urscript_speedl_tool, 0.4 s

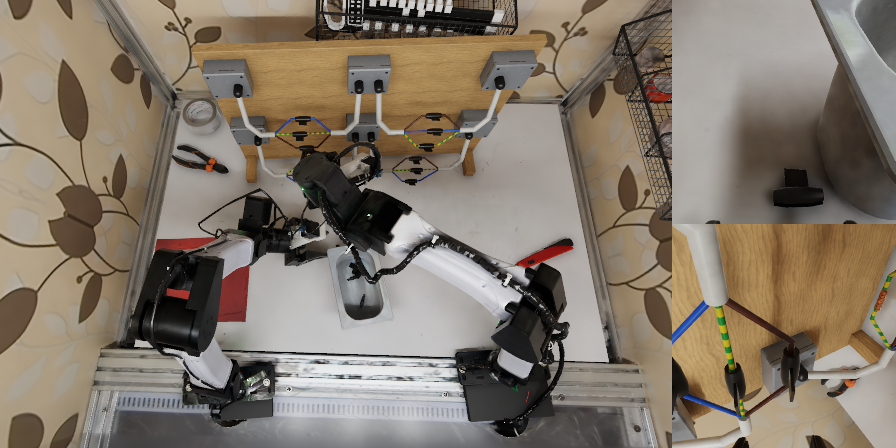R -59 629 342, -36 50 79, 3 85 -52, 27. L -39 844 230, 89 45 5, 5 0 -100, 52. Camera 886, -1 95 32, 100 1 0

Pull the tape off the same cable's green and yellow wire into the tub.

speedl(in_tool([-0.001, -0.001, 0.000, 0.00, 0.00, 0.00]), a=5) # right
rq_move(182) # right
speedl(in_tool([0.001, 0.000, 0.024, 0.00, 0.00, 0.00]), a=5) # left
rq_move(114) # left
